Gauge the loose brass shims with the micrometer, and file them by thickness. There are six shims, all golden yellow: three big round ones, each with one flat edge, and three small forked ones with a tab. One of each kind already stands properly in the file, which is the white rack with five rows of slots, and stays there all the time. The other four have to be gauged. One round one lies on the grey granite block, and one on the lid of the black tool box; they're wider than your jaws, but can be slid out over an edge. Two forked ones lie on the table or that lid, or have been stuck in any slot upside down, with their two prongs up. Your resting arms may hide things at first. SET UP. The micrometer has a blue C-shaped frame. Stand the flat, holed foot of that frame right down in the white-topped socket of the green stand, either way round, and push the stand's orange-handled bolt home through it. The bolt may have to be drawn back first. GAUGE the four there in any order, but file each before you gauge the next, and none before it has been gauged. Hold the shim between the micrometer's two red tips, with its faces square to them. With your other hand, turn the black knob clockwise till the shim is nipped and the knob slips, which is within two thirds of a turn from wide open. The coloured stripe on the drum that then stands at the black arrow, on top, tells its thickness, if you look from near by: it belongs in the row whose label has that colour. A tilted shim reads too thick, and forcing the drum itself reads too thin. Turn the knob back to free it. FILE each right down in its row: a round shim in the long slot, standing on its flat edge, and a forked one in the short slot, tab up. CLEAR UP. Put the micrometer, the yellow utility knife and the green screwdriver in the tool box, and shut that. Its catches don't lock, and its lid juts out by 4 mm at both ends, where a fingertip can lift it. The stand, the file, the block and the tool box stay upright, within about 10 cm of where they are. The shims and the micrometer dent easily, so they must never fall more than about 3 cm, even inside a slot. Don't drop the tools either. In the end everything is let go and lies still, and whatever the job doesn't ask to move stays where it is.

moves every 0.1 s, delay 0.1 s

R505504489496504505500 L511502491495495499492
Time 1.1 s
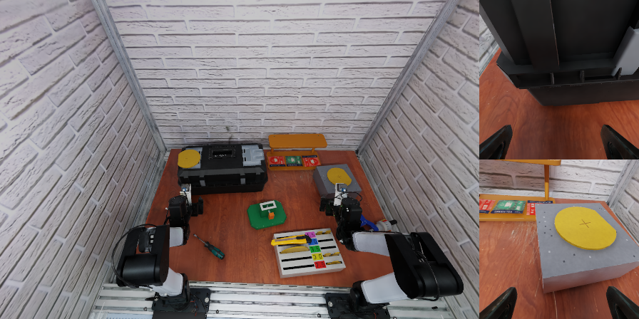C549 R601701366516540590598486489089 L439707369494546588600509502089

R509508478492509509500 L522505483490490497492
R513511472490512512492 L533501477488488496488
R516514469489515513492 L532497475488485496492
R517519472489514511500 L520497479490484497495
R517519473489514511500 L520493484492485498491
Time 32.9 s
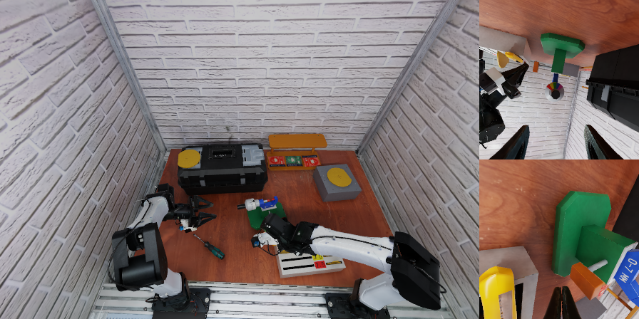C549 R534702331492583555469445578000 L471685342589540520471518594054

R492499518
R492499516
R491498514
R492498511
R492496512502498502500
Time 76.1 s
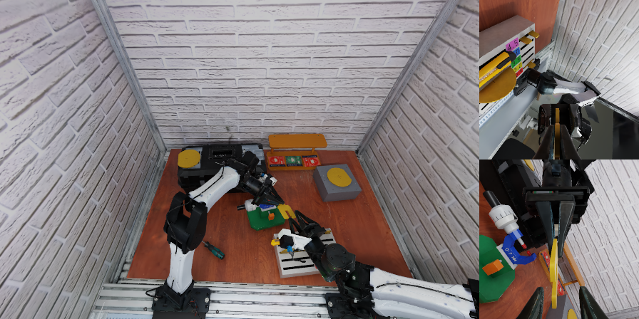C549 R544664324459505591541412523034 L536666339586530458541412523004

R534536497484513480500 L494499503504500500497
R534535500482513477500 L488499507508501500497
R531521502482513480495 L490502506515501500497
R530511503483512483495 L494509506521500501497
R524504509481511484494 L497517503524499502497
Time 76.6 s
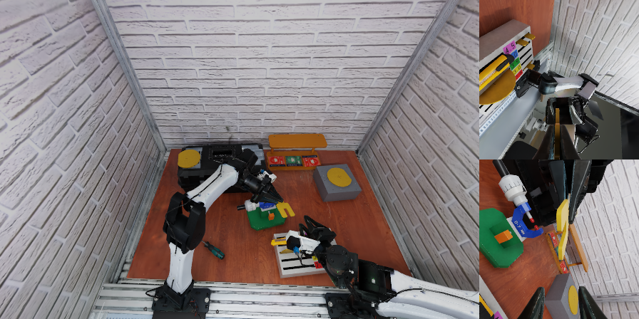C549 R553666322472527592532412535030 L534664340586532461539409511004

R518502513480509484500 L500519501527499502497
R507501521478503485500 L501520501529499501497
R499502524476497486500 L504520500530500501497
R497504529478492489500 L505519500528500501497
R495504531480487492500 L506517502527499501497
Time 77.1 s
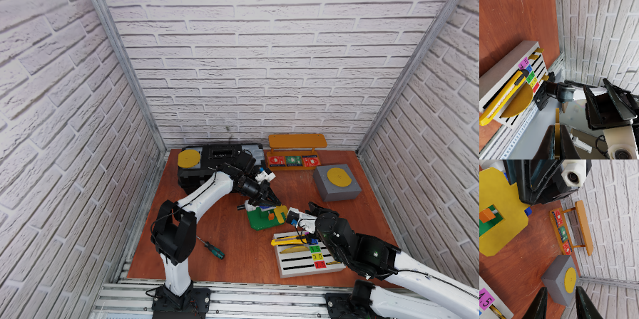C549 R557659334487551585526419552027 L533667337586542472539409483004

R495507528483485493500 L505516504524498501497
R498505529486483496500 L505516503523498501497
R499506530487482498500 L506516503522499501497
R503508533488482498500 L506516503522499501497
R505509532488481499500 L507516503521499501497
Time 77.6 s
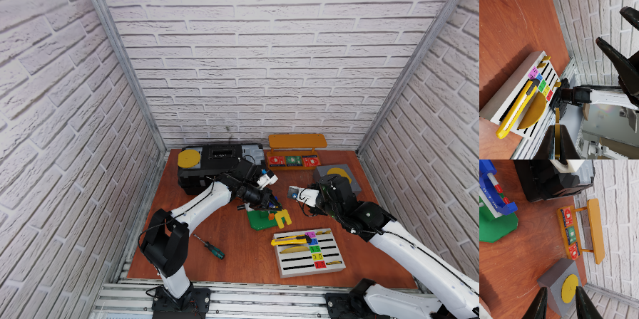C549 R561658351482565574519428567027 L534670334586547482538416461004

R506510530489480500500 L508516502521499501497
R509511529489481501500 L509516502521499501497
R502510516491484501500 L507513505517499501497
R503508515494489501500 L507512506516499501497
R508507517495494500500 L508511506516499501497
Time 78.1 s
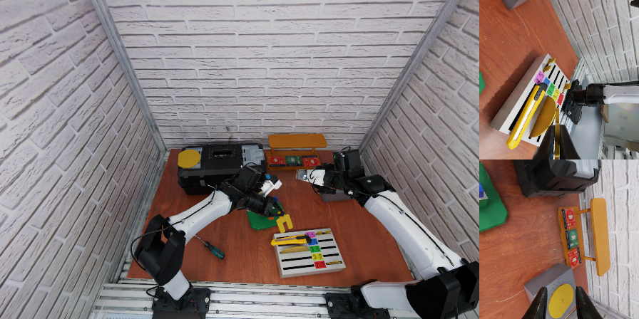C549 R567659365473571565512435575027 L536673332586550488537424447004

R516504526496499500500 L509513502516499502497
R515506521497500499500 L507511502513499501497
R506509507496498499500 L510510504516500502497
R498509497497496499500 L512510506520500502497
R496507496497496500500 L519511504525502503497
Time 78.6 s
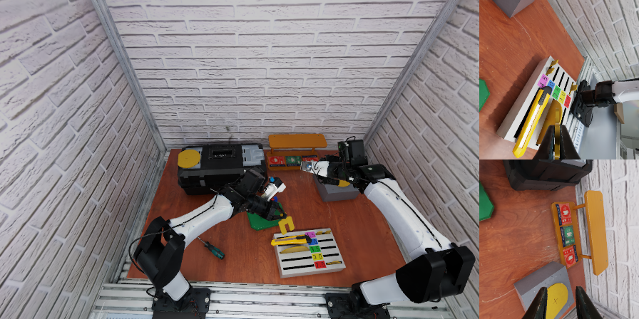C549 R573659372474572565513436576027 L539675330584553493537433435004

R497507497497497500500 L522512503527503504497
R497507497497497500500 L527512503529503505497
R497507497498498499500 L530512504529504506497
R498506498 L535511506528505507497
R499504499 L540511509527505507497
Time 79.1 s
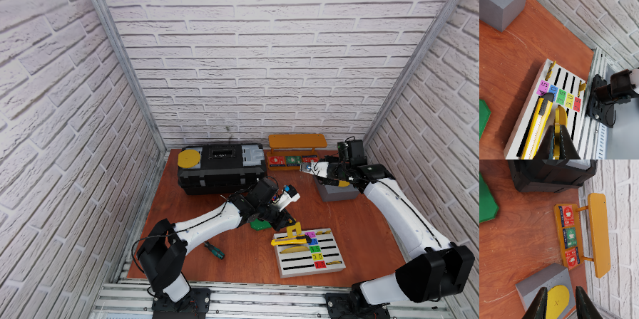C549 R572659372472572563512437577027 L547677324582558499531454417004

R499504499 L543515510526506509497
R499504499 L543520507524507512497
R499503499 L531521508518504511497
R500503499 L530523507515503510497
R500503499 L531525505514503510497
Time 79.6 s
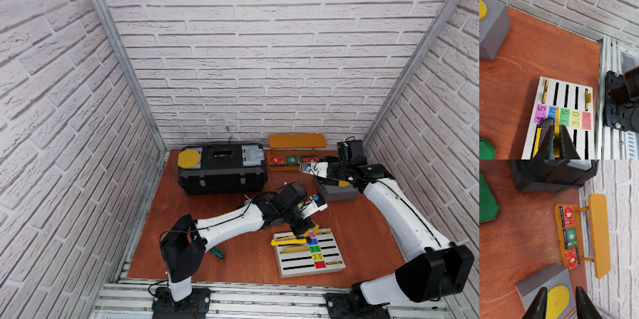C549 R572660372472573563511437577027 L563677322577564504521480404004

R501503499 L538525505514504510497
R501503499 L540526502513505509497
R501503499 L535527503511504508497
L528527506510502507497
L523526507509501506497
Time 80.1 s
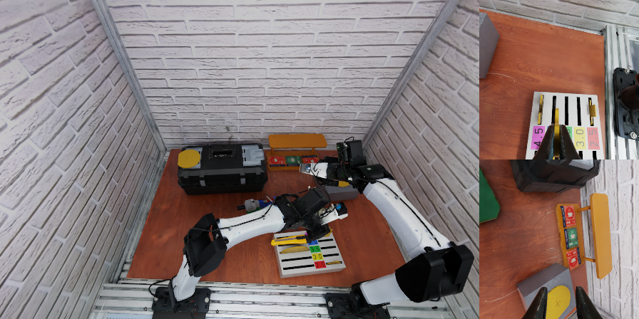C549 R572661372472573562511438578027 L577681320573568504512493401004

L517523507507499505497
L515524507506499504497
L513524507505498503497
L512525508504498502497
L512526507504497502497
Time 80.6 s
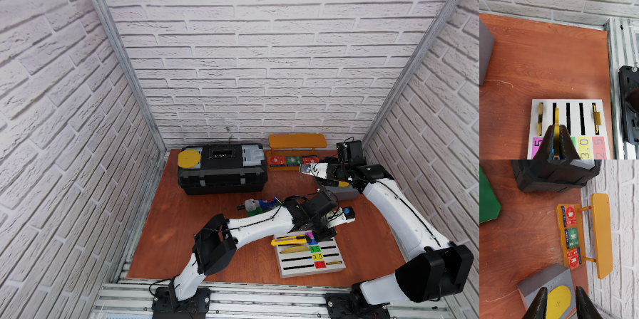C549 R572661371472573562511438578027 L580684319571570505509497400004

L513524507504498501497
L515523507504498500497
L515522508504498500497
L514519509504497499497
L513515509504497499497
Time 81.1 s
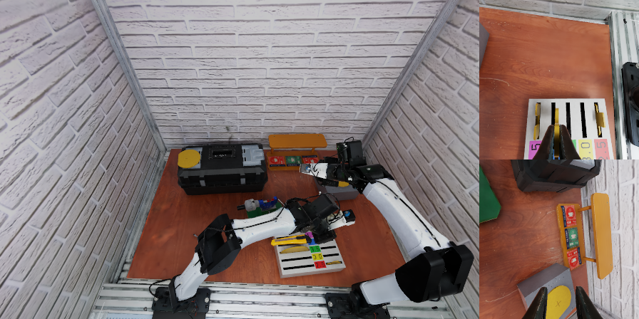C549 R572661371472573562511438578027 L582688319569572504509497400004

L512512508504497499497
L511513508504497499497
L511513508504497499497
L511514508504497499497
L509513507503497500497
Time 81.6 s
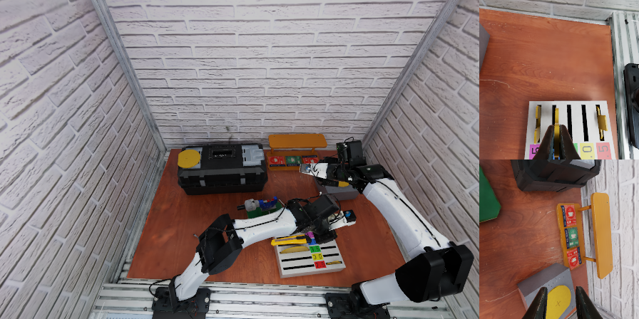C549 R572661372472573562511438578027 L583689320570571506509498400004

L506508506
L503501504
L502495503
L502494501
L500496500
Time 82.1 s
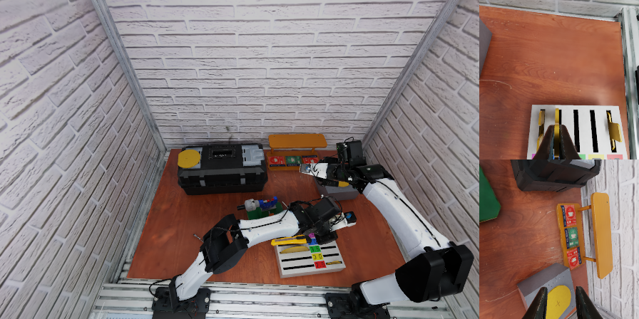C549 R572661372472573562511438578027 L585692321570571509511501401004

L499499499
L498499499
L499499499
hold
hold
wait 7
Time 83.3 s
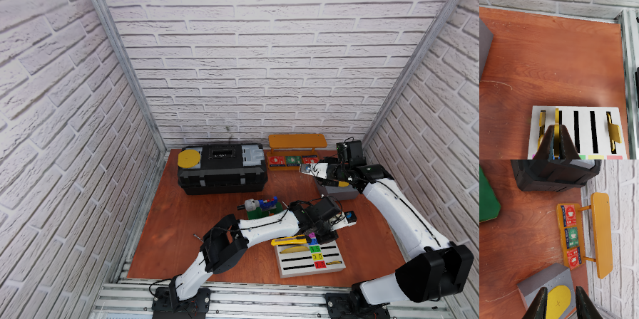C549 R572661372472573562511438578027 L585692321570571509512501401004

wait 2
L499501498
L498502497500501500497
L498502497
L498502497
L498502497
L498502497
L498502497
L498501498
L500497499
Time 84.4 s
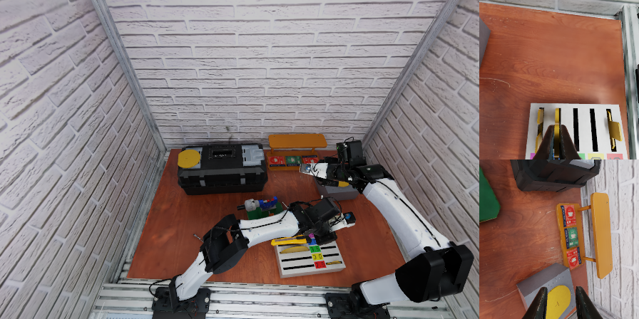C549 R572661372472573562511438578027 L584693321569572508511500401004

L501495500
L501493500
L501494500
L500496500
hold
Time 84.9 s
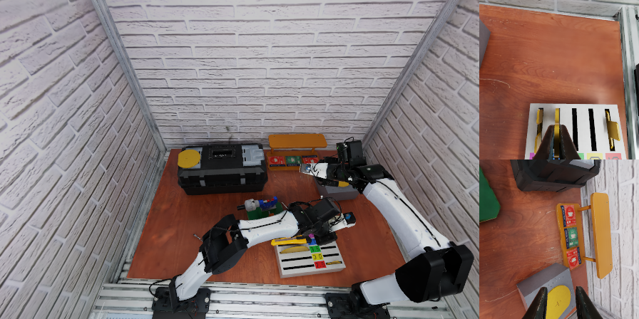C549 R572661372472573562511438578027 L584692320570571508511500401004

hold
L500502500
L500503500
L500502500
L499502500
L500502500
L500502500
L500502500
L500502500
L500502500
L500502500
L500502500
L500502500
hold
L499502500
L499502500
L499503500
L499506501499500501497
L499509501
L500511501499500502497
L500514501499500503497
L500516501498500503497
L500516501498500503497
L500519501498500503497
L500522501
L500524501
L500526501499500502497
L500528501
L501527502
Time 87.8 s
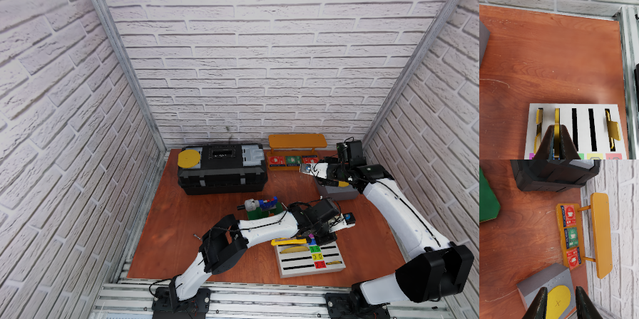C549 R572661372472573562511438578027 L584694320569572508511500401004

L502524502
L502524502
L501526502
L501527502499500501497
L501527502
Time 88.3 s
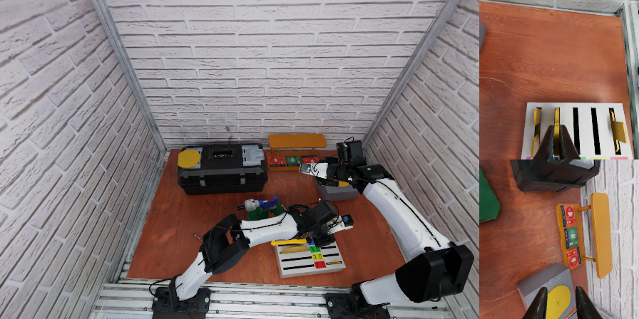C549 R572661372472573562511438578027 L584697320570571508511501401004

L501526502
L501525502499501501497
L500526502
L500525502
L500526503499500501497
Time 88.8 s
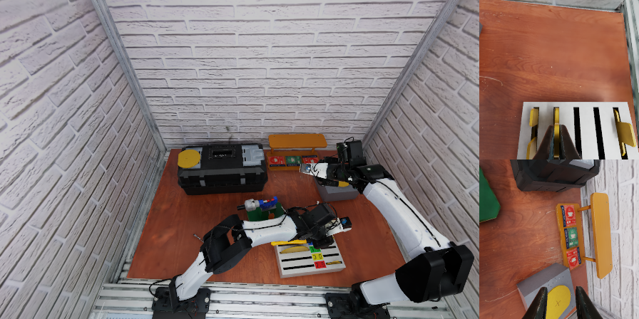C549 R572661372472573562511438578027 L584700320570571507510501400004

L500526503
L500526503
L500524503
L499521503
L499518503
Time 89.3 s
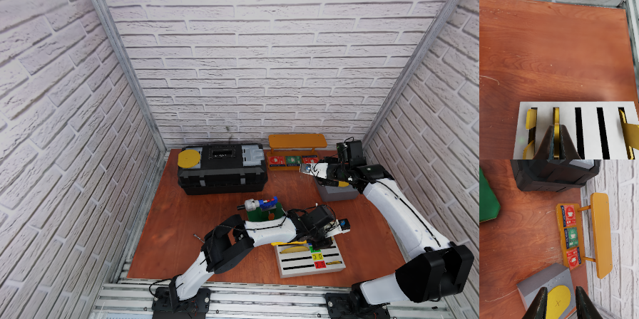C549 R572661372472573562511438578027 L584703320571570507510501400004

L499517503
L499517503
L499517503
L499516502
L499512501
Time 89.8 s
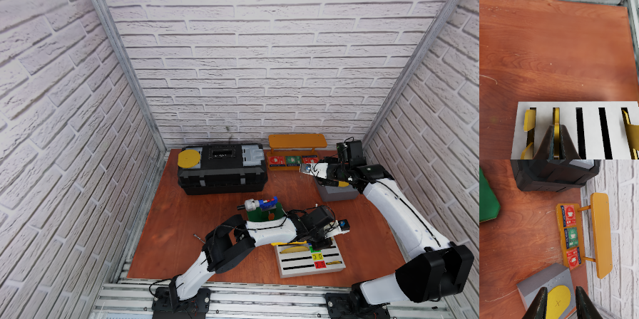C549 R572661372472573562511438578027 L584706320570571507509501400004

L499506500
L500500500
hold
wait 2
L500500500500500500517
L500500500500500500517
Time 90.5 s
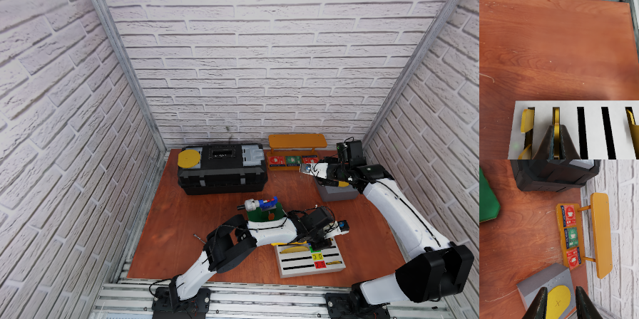C549 R572661372472573562511438578027 L584707320570571507509500400006

L500500500500500500513
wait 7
R507510492493498501500 L494488501
R515520483486496502500 L489476500
R514521482485495502500 L488474500
R516526476482494502500 L485467501497496498500
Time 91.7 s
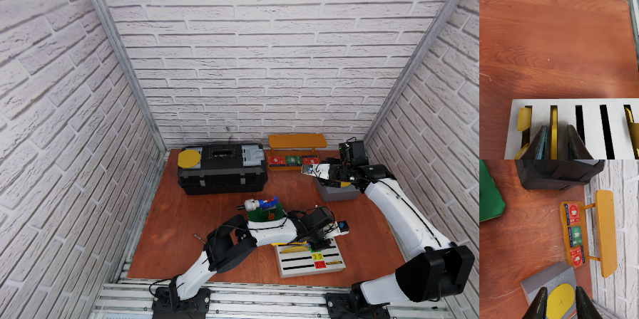C549 R576663369472577558512443581027 L583707319569573505509499400019

R514530473480491502500 L482459502494494495500
R510527475481491502500 L483462502493493494500
R516529476480493502500 L481466501489491493506
R518528476480493503500 L481470499485490493506
R519524479482494503500 L482474497485490493500
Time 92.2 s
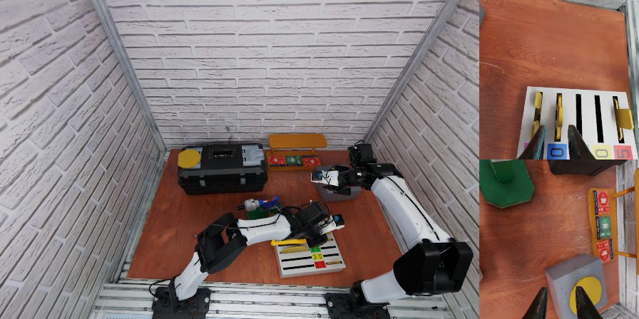C549 R584672362469586540510461592027 L577700320570571505516491402024

R522525479482495502500 L481470499484489492500
R522526478482494501500 L478467500484489490500
R521525479483495501500 L478467500485489490500
R520528474483495499500 L476466502484488490507
R518529470483495497500 L476466501484487490507
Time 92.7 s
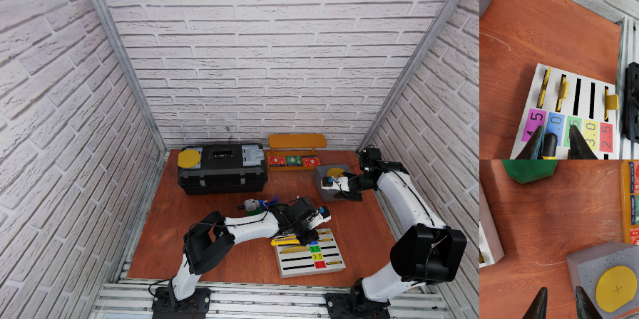C549 R595681357470592524509478597027 L568697321572569503529473408028

R514527470485496496500 L479470500485489490500
R507530461484496492500 L477471500485489490500
R500530455484495489500 L476471500484488490500
R498523459487495490500 L479473499486490491500
R491514461491494490500 L479472499486490491506
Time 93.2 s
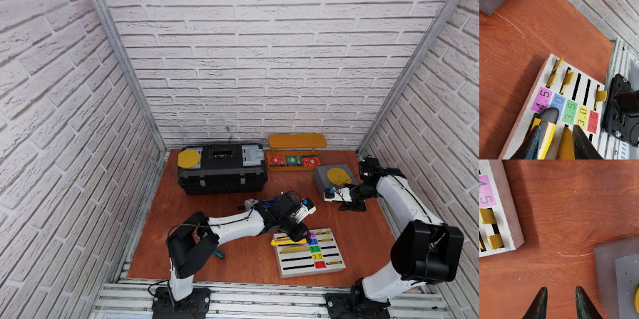C549 R598691346478597509504492600027 L558692323576565502541455421031

R487511461492493489500 L479472499485489490506
R484512459492493490500 L477475499485490491500
R481512459492492491500 L474474500484488491500
R480511460493491492500 L473473500483487490500
R484508468494492494500 L478476498486490491500
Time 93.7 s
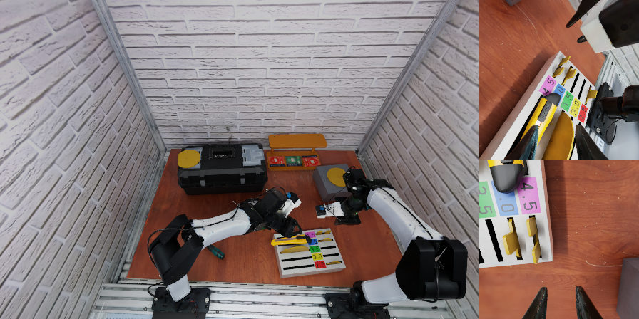C549 R591695334487599503494496600027 L550689324579561502548441435036

R492505479495496496500 L475475498485489491507
R500503488496499497500 L473475499483488490507
R502503490495500498500 L466475499480486490507
R503503490495500498500 L465474499479485489500
R502502490495500498500 L466474499479486488505
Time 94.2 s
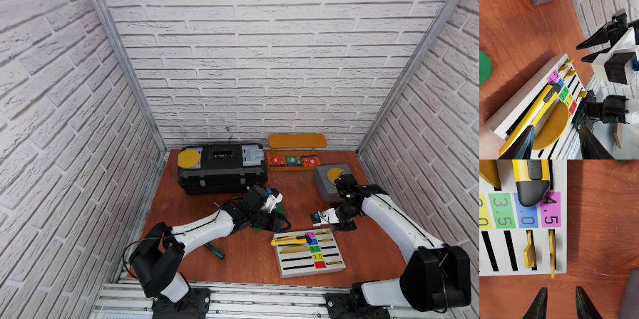C549 R587696330490599502489496599027 L537683326583556505553425461046

R502502490495499499500 L467476498478487488500
R501502490495499499500 L467479499478487487505
R501502491496499499500 L467480499478488487500
R500502493497499499500 L468482499478488487505
R500502496 L468482501478489486500
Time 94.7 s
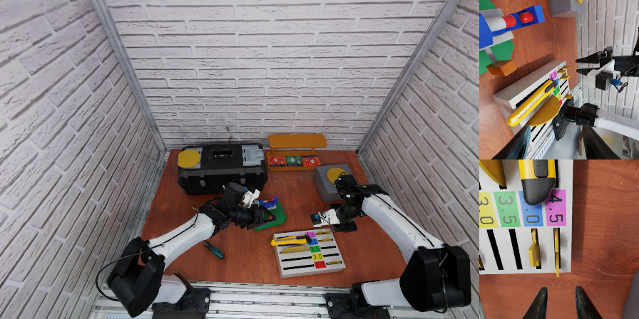C549 R588696329491600500489499599027 L524679329587549509549413490053

R500501498 L470484502478490486500
L471486502478490486500
L474489501479491486500
L475490500480492486500
L477492500480493485500
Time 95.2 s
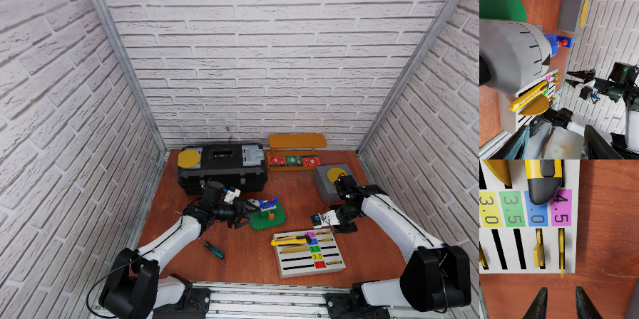C549 R588696328492600499489501599027 L510678335591539514535410526055

L478492501480493485500
L479494500479494485500
L480496501479494485500
L480499502478494485500
L481503503476495485500
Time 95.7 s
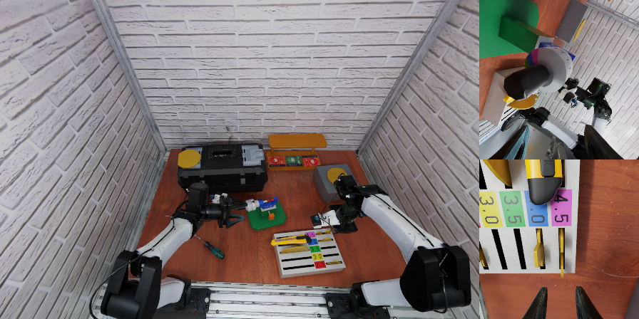C549 R588696328492600499489501599027 L500679339594529519516416552055

L481506505476495486500
L482507506477495487500
L489502501484497490500
L491502500486498491500
L493502501488498492500
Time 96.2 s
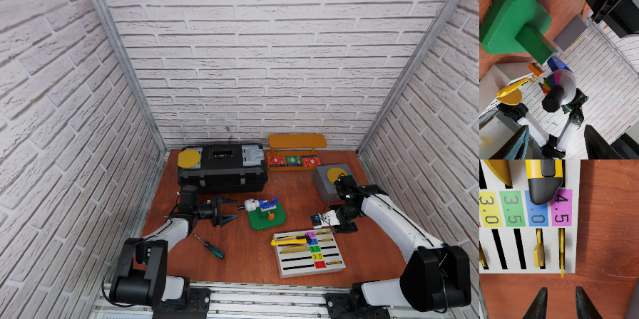C549 R588696328492600499489501599027 L494683343595522521500430572055

L492505502487498493500
L493506501488498494500
L495504499491499495500
L496504497492500496500
L496505497493500496500
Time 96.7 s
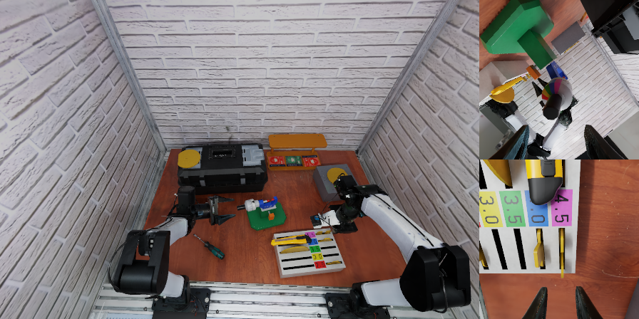C549 R588696328492600498489501599027 L491686346595520523494439579055

L496506497493500497500
L496506497493500497500
L498504496494500497500
L499501495495501497500
L500500494496501497500
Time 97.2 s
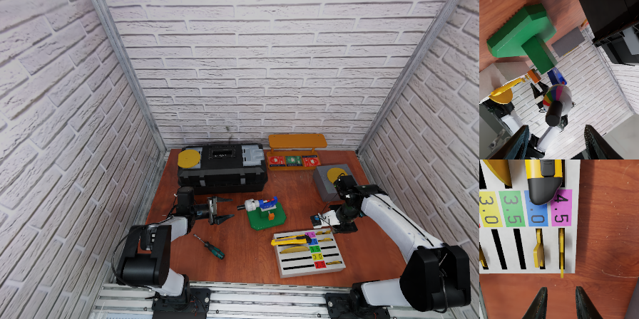C549 R588696328492600499489501599027 L489688347595521524492443582055

L500499494497501498500
L500499494497501498500
L500500494497501498500
L500499494498501498500
L500498496
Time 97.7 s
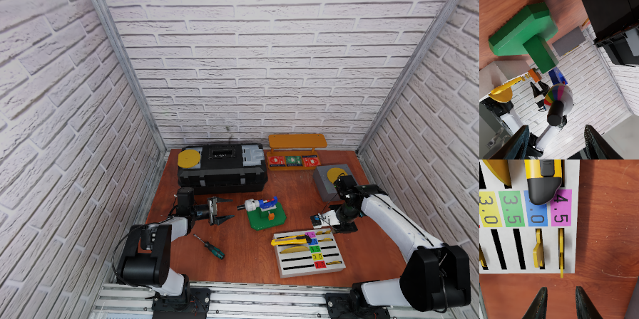C549 R588696328492600499489500599027 L489689346595520523491446584055

L500497498
L500497500
L500497500
L500498500
hold
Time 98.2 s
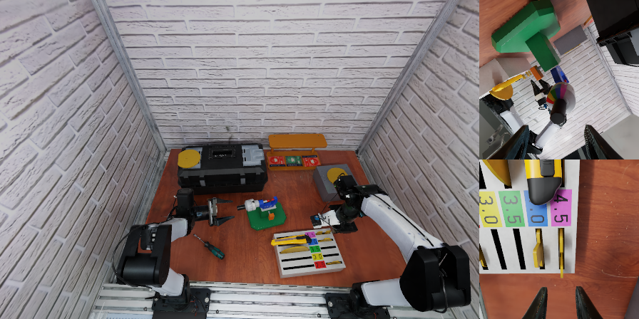C549 R588696328492600499489500599027 L490689346596519522491446584055

hold
hold
hold
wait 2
R499506500
R499513500
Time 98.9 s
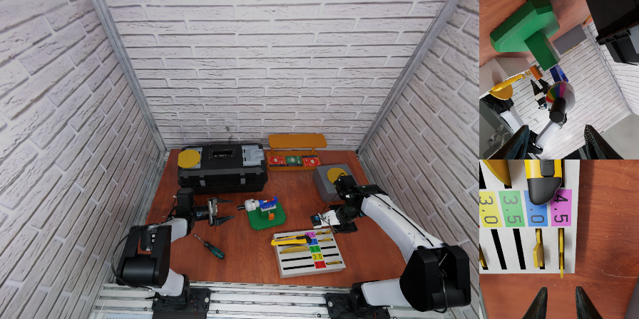C549 R588697328492600499489500599027 L490688346596519523491446583055

R499517500
R498516502
R498512504
R498507505
R498506504
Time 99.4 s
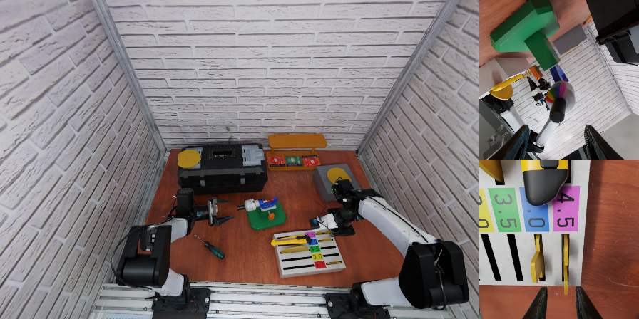C549 R588703327492600497489502599027 L490688346596519523491446583055

R498507503
R498509502
R498509502
R498507502
R498504502
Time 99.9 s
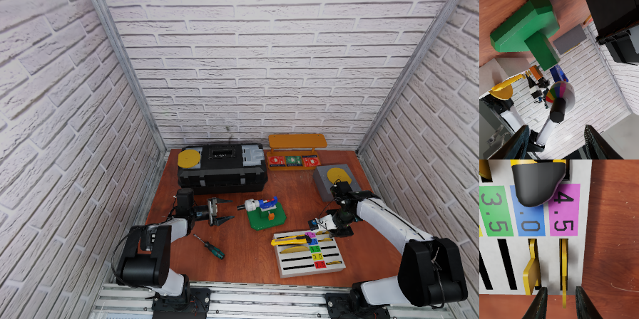C549 R588706328492600498488501599027 L490688346596519523491446583055

R498501502
R499500501
hold
R499500501500500500473
R499500500500500500473
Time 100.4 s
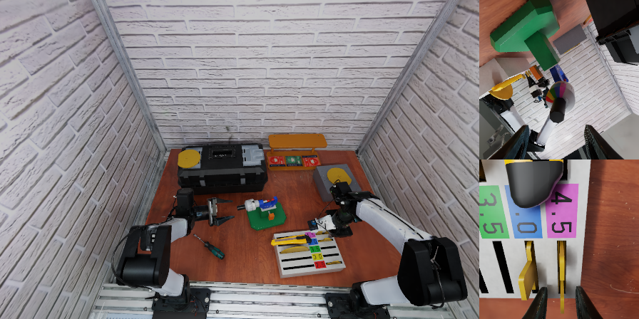C549 R587706328492600499488500599010 L490688346596519523491446583055

R499500500500500500490
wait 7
R500493500
R500486500
R500479500
R499473501
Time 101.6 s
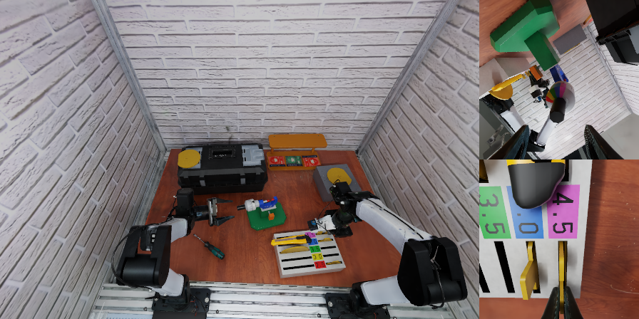C549 R587705328492600498488501599003 L490688346596519523491446583055

R500471501
R500470499
R501469498
R501468498
R499464499501503501498
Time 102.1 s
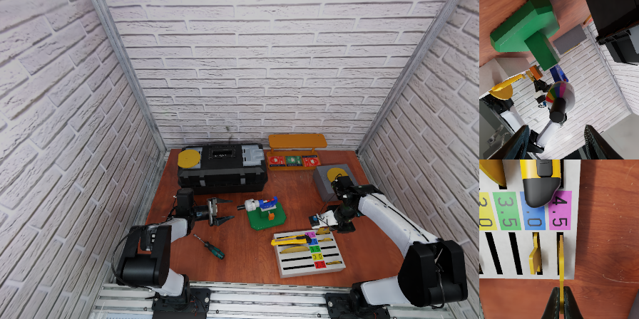C549 R587697329492600497488502599003 L490688346596519523491446583055

R497460500502505502498
R490463504503512504498
R484469507505519506498
R478474508505524508498
R475475510506527510498
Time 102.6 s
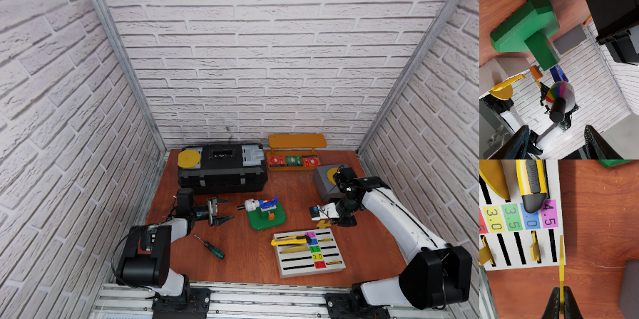C549 R584688331490600501501499600003 L490688346596519523491446583055

R471472515508528511498
R469470518510529512498
R467469521512529512498
R467468523512529513498
R467467524513530514498
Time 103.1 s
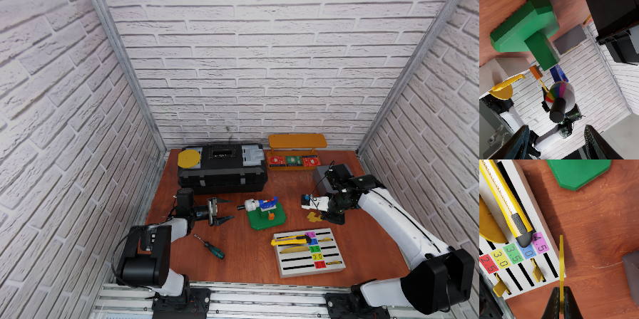C549 R573682334485598511532495595003 L490688346596519523491446583055

R468466526513530514498
R469465526514530514498
R470464527515531513498
R470464528515531513498
R471463529516531514498
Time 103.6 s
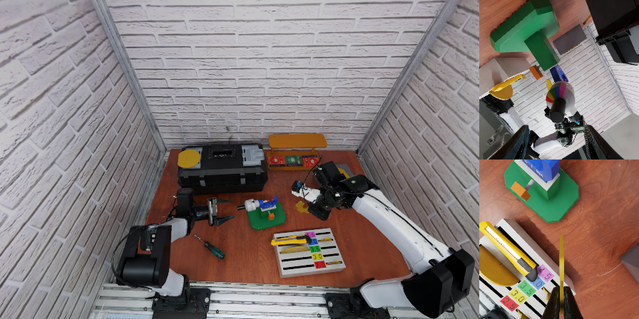C549 R561676339481595525560492579003 L489688346596519523491446583055

R471462530516531514498
R471464531516531514498
R468465531515531515498
R467469532515531516498
R466474530514530516498
